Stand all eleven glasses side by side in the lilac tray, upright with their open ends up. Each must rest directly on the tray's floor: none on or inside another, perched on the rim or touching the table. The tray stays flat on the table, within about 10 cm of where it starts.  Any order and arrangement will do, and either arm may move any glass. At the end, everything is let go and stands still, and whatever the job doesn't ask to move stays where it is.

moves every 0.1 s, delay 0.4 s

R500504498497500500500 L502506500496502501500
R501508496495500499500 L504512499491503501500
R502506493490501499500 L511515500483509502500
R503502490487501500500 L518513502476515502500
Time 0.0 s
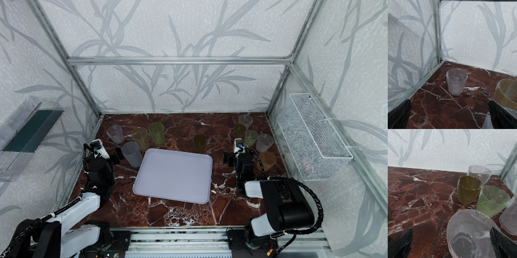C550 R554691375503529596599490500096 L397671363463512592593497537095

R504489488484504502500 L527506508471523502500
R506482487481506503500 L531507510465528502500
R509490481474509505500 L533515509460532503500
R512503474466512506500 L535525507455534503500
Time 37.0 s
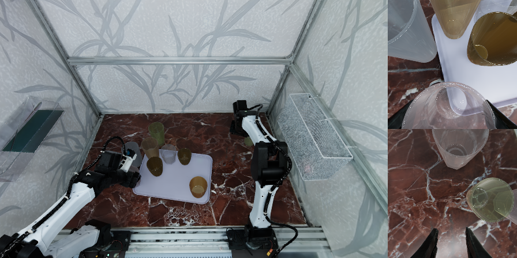C550 R566692401521590539593494463036 L431693339520585549593500462082

R504494500 L501491507505497497500
R503494500 L502491507505497497500
R503494500 L502491506505497497500
R503494500 L502491506505498497500
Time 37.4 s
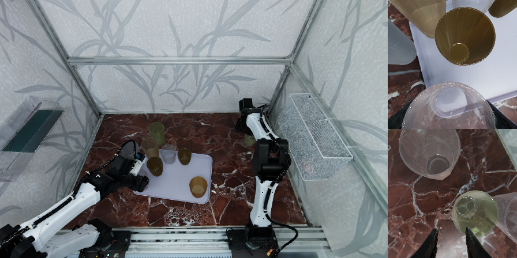C550 R573693404525590537589495454036 L438695337522585548591500459082

R503495500 L502492506505498497500
R503498499 L501493504504499498500
R502499499 L500495502503499498500
R502499500
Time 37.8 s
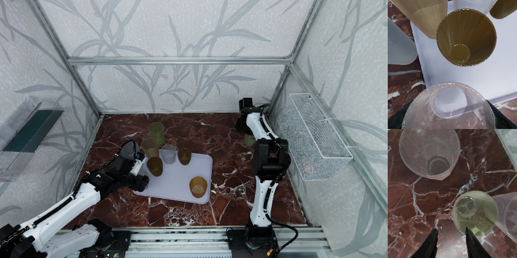C550 R573692404525590537588495453036 L438694337521585549592500460082

R502499500
L500503499
L500502499
hold
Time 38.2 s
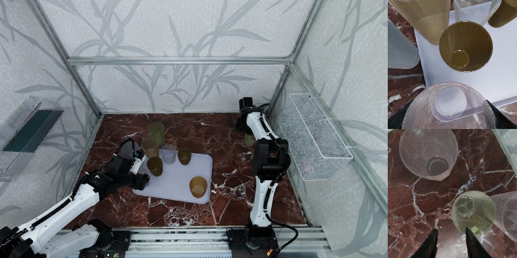C550 R573691403525590537588495453036 L439692338523582552592499461082

hold
hold
R503508509502499500500 L502509503501501500500
R507517518504499499500 L504516507503501498500
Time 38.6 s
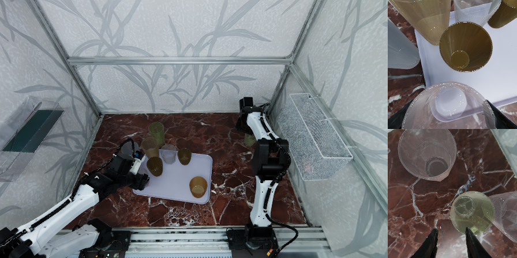C550 R573691403525590536588495452036 L439692338523582552592499462082

R509528521503499500500 L503523505502501499500
R510536520 L502523503
R507533514500498500500 L502515503501501500500
R505527510499498500500 L502511502
R501517505 L501505502500501500500
R498511502 L500504501
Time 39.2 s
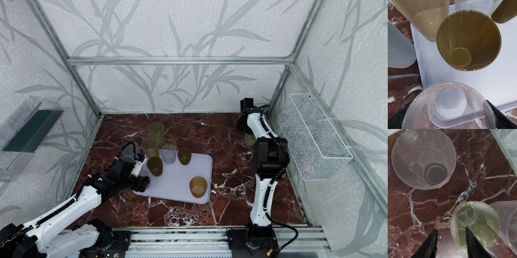C550 R576696407526589538587495451036 L439699338523582552592499462082

R497506501 L500503500
R497505500 L500503500
R497505499 L500503500
R497505498 L500503499
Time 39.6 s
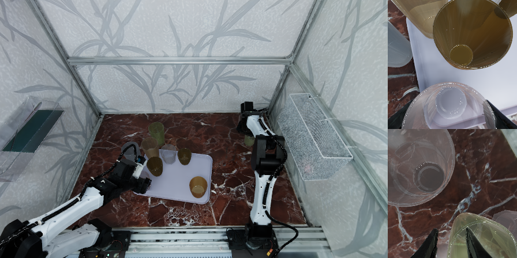C550 R578703410527589537587494451036 L439702338523582553592499462082

R497505498498498501495 L500503499499501501514
R497505498498498501495 L500503499499501501514
R497504499499498501492 L500503499499501501509
R498504499499499501492 L499502498
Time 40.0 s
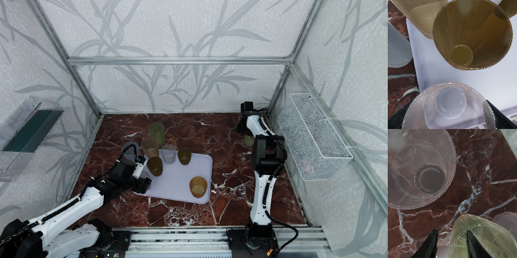C550 R578703411527589538587495451036 L439702338523582553592499462082

R499503499499499500492
R499501500499500500492
R500501500500500500492
R499501500500500500492
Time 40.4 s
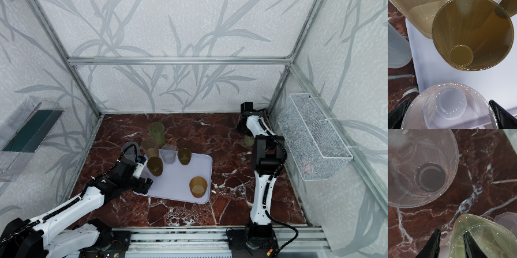C550 R578704410526589538588495452028 L439702339523582553592499461095

R500499500500500500493
R500499500500500500494
R500499500500500500495
R500499500500500500495
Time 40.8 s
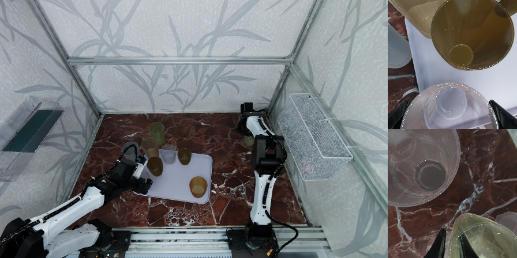C550 R578705410526589537588494452016 L439702338523582552592500461095

R500499500500500500495
R500499500500500500495
R499498497498500500506 L498500497498499501500
R497497493496500500500 L497499494496500502500
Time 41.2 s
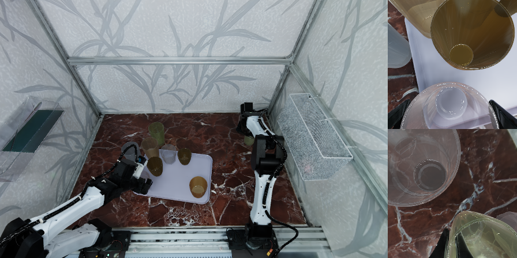C550 R578705410526589537588494453010 L439703338523582552592500461095

R495482493496499500500 L495489491495500503500
R493468494497498500500 L496476490494501503500
R482453494501492500500 L500452496497504501500
R470446492504486500500 L502438500499507499500
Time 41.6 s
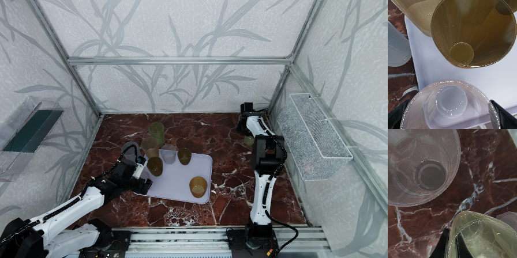C550 R578705410526589537588494453010 L438703338522583551592500461095

R449449478504478500500 L498437510501512498500
R435449469507472500500 L493443516501517497500
R425457459505469501500 L479458530502520498500
R421465459505469501500 L472469541503522498500
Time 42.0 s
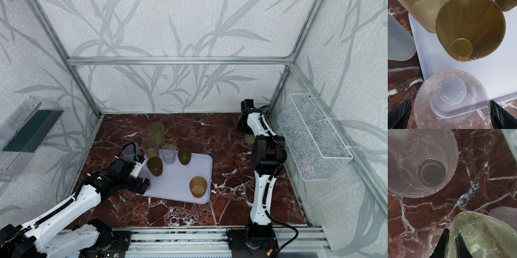C550 R576699408524591534589493455010 L437695336521585548592500460095

R420471461505469501500 L466487546503520499500
R420475459504469501500 L467497547504518499500
R422475458504469501500 L477508536503513499500
R424473458504469502500 L485513528503509498500
